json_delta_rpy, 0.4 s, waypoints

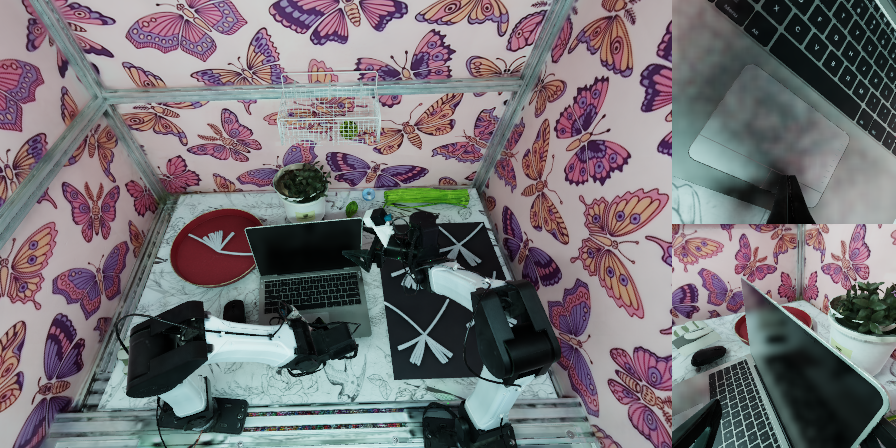R 394 -23 195, 28 95 -16, 96 -29 -4, 92. L 202 62 25, 56 4 -83, 63 -68 39, 0. Camera -102 -29 881, 62 6 -78, 8 -100 -2

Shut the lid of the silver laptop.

{"right": {"position": {"x": -58.3, "y": 3.2, "z": -14.0}, "rotation": {"roll": -11.7, "pitch": 1.0, "yaw": 1.0}}, "left": {"position": {"x": -2.4, "y": 4.7, "z": -8.1}, "rotation": {"roll": 0.4, "pitch": 1.9, "yaw": 0.4}}}
